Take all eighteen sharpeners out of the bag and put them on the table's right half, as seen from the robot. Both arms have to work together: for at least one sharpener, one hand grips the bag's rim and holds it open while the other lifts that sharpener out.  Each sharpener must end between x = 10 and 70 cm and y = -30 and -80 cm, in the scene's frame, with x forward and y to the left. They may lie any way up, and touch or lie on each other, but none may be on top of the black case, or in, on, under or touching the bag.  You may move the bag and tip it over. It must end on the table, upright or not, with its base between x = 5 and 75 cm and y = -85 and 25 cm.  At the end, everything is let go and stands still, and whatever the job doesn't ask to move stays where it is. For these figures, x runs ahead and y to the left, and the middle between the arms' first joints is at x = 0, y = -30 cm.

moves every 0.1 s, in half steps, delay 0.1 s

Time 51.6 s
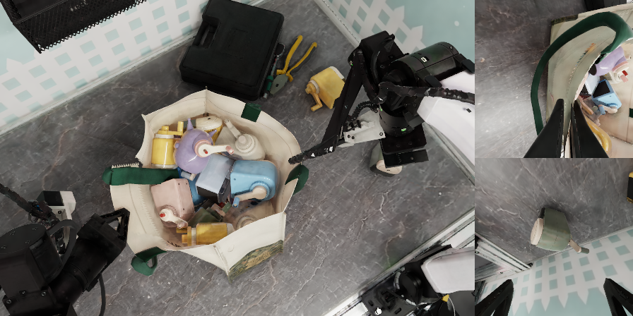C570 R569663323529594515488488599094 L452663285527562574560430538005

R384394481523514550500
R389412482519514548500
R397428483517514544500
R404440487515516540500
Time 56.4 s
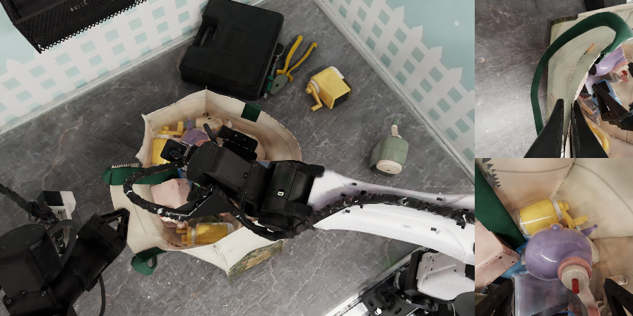C570 R485668311456571554543463583094 L452662285527562574560430538005

R501496498
R501496498
R500494500
R500496500
R500496500
R501496498
R501496498
R500496500
R500496500
R488514516500502500500
R475532532501506498500
R466546542
R460562548
R472558544
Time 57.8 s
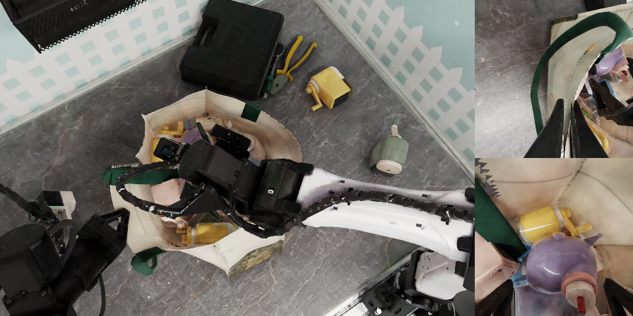C570 R481670313456571555543463582094 L452662285527562574560430538005

R477542540
R480524528
R484524521
R488524516
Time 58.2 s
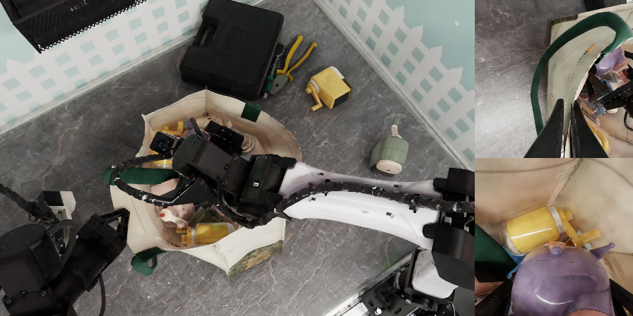C570 R479674317457571556545463581094 L452663285527562574560430538005

R490524515
R491524514499498497494
R491524514499498497494
R493524512499498497488
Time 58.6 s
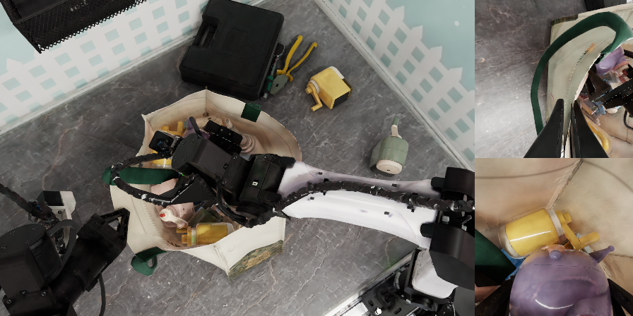C570 R479674318457571556546463581090 L452663285527562574560430538005

R493524512499496497488
R495522508498496496488
R494520501497496498488
R497520501497498498494
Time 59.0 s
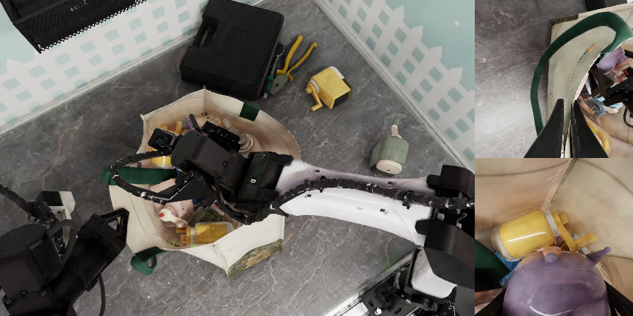C570 R478675319457570557545462581078 L452663285526562574560430538005

R501520498497498498494 L504500498
R502506497497500498494 L504500498
R502492497495500497504 L506500499
R504464498 L506500499
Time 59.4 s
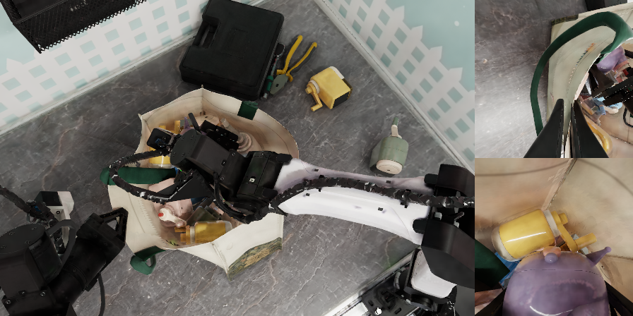C570 R477675320456570557545462581078 L452663285525562574560430539005

R504436498 L506500499
R505410496 L506500499
R505388496 L506500499
R508408498 L506500499
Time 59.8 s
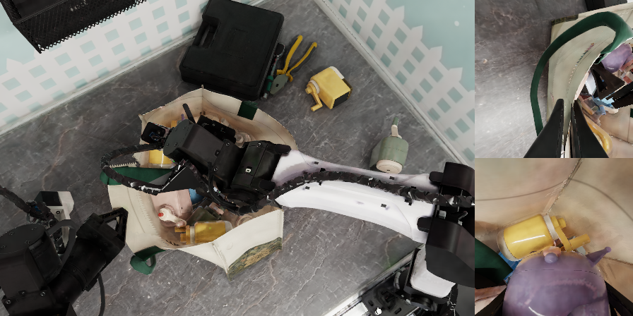C570 R476668320457573553542464583078 L452663285525562574560430539005

R514436497 L506500499
R519458496 L504500498
R518460497506504502500 L504500498
R513458499507504504500 L504500498
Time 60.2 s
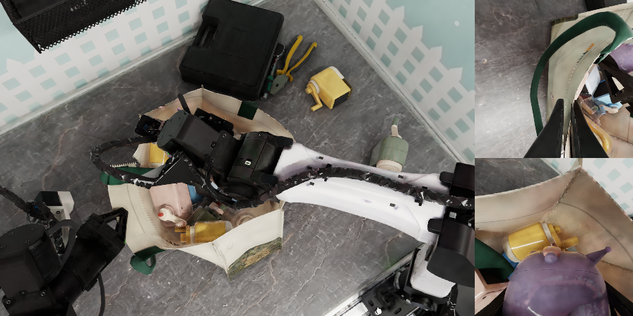C570 R476666319458574552542465584078 L452663285525562574560430539005

R512456500506504506500 L504500498
R510456499507504507500 L504500498
R507456500507502507500 L504500498
R505466503506502506500 L504500498
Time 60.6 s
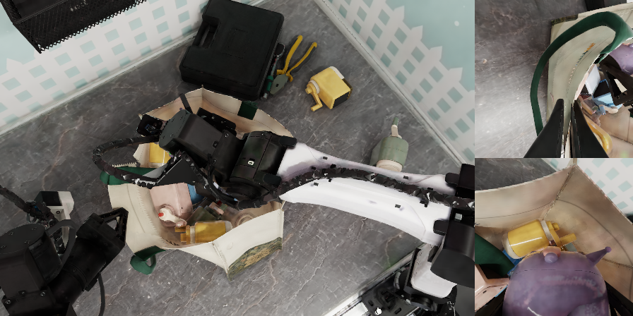C570 R478662319458573554543464583078 L452663285525562574560430538005

R502484504 L504500498
L504500498
R498506499
R497506501
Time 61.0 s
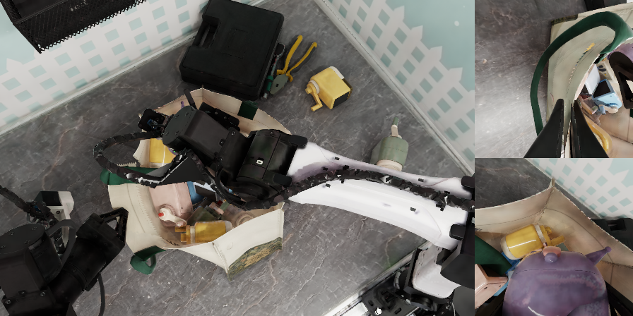C570 R478660319457571555544463582078 L452662285525562574560430538005

R497506501
R497506501
R497504501
R497504501
R498506499
R498506499
R498508499
R500508500
R536478492490504496500
R573448485482508495500
